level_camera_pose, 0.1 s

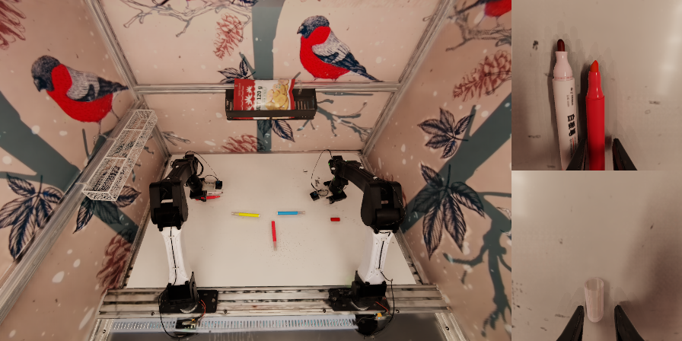R 355 860 533, 1 100 2, -26 -1 96, 28. L -257 863 548, 17 99 1, 11 -1 -99, 23. Camera 881, 0 77 64, 100 0 0
R589715383501600502474499596028 L436716387517599501511499401023

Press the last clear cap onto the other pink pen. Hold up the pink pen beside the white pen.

R588719382501600500473500596027 L436719387517599500511499401023
